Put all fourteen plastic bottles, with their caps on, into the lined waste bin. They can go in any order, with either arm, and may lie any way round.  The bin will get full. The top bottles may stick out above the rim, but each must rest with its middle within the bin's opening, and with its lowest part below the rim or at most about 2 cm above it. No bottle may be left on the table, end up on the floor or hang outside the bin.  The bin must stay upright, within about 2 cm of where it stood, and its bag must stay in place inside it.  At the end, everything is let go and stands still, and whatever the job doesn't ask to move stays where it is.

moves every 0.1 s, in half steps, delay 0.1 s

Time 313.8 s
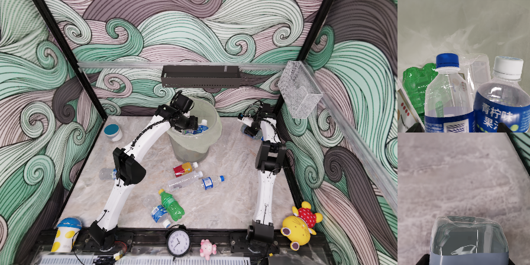C549 R577712439479585548555469577057 L491672409532581550595475481068

R498446479 L517364504538498482500
R495432483500504504500 L511360491537496485518
R495418487505506507500 L504360483535494486518
R490406487506506509500 L498354475536492487510
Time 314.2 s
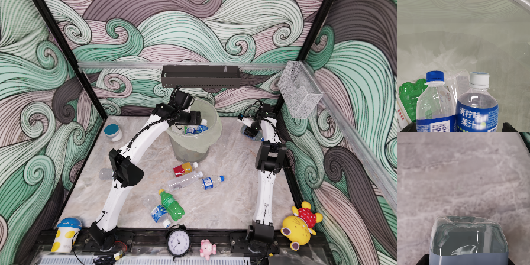C549 R577712436478587544557475578057 L494660409536572559593472477081

R493404492507506508500 L497370477531492487500
R488394498512506508500 L487374469528490489500
R486384503515506509500 L476382458522488491500
R481370506520508511500 L466384449519486492500
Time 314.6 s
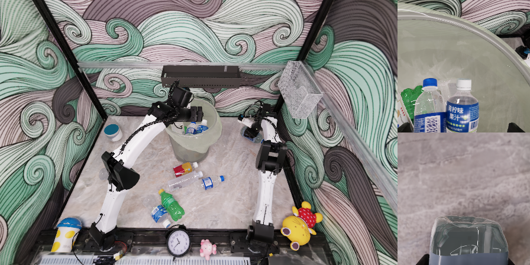C549 R576712432477589539560481578057 L495647406537564567593472476086

R482372509522506511500 L470396454517488493500
R476364505521508513500 L461406442513486495500
R472362501518510518500 L451420434507482495500
R467362494515512522500 L445428423503480497500
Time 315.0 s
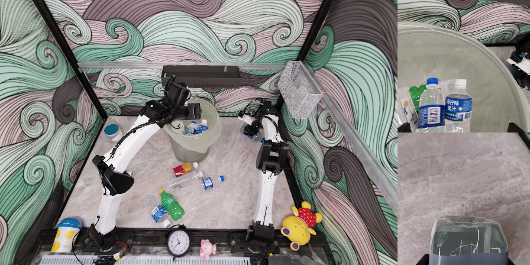C549 R573704430476588540564483575057 L492637399535561571593472478086

R464354491516514524500 L439432415502478495500
R461350490517516526500 L436444412500476494500
R461352488517516526500 L431458411496476495500
R460356486515516526500 L433472415493474494500
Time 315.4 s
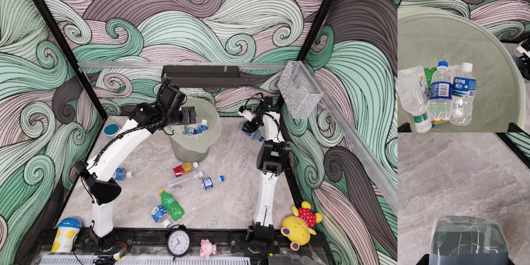C549 R569694428471586542571490570057 L486632387530563572595471486086

R460362486513516527500 L434486419491474495500
R460366486513516527500 L436504418489472494500
R460364486515516526500 L438512422489472494500
R460356486517516526500 L441518425488472492500
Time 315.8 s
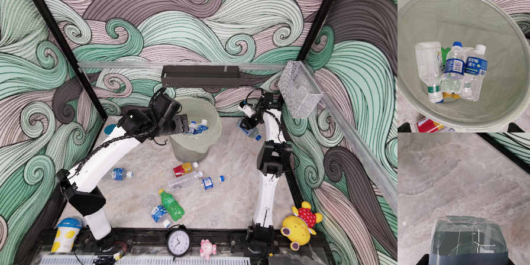C549 R564684425466583543578500562057 L477635373522569569595470499086

R459352484517516526500 L443520428488474492500
R458358482518516527500 L446524431487474490500
R456362483516516528500 L449528432488474492500
R458360482518516527500 L449532432490474491500
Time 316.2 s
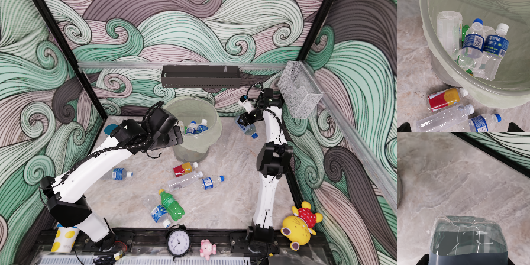C549 R559675423462580546583507556057 L472642363517575564595469511086

R457360485518516527500 L449534434490474491500
R459362484517516526500 L449534434490474491500
R458362482517516526500 L451532438491474489500
R460364482519516525500 L453534437492474490500
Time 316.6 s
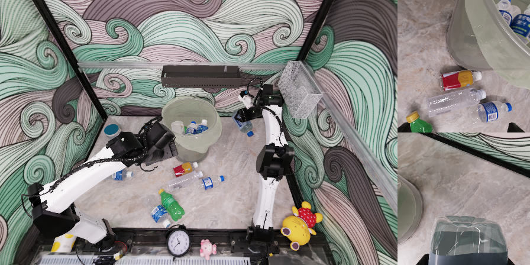C549 R553666421458577548587518547057 L465652351512581557592469524086

R464360480521514524500 L451538438492474490500
R466362481521512524500 L453538439492474490500
R470370484522512521500 L453540439490474491500
R473380487521510520500 L456540440489474489500
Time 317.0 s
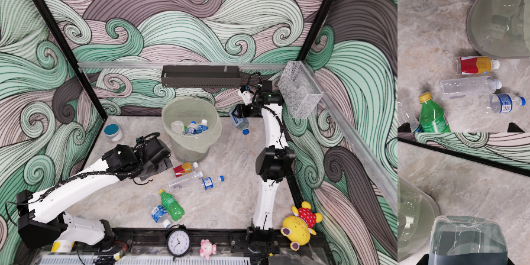C549 R549658419456574551588525540057 L460661343509585552589469534086

R472382485521510520500 L455542438489476489500
R474382485522508517500 L455544436487476490500
R475382486524508516500 L458546435487478490500
R478386488523506514500 L459546437487478488500
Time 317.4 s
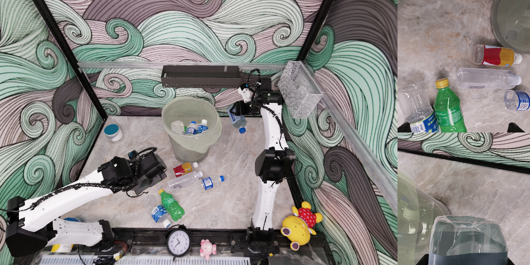C549 R545653418454571553588532534057 L453670332506588547583469547086

R480388489525504514500 L458550435485478491500
R483390490525504514500 L463544442487478490500
R485394489526502511500 L474528457490482491500
R487394488527502508500 L475524465493484492500
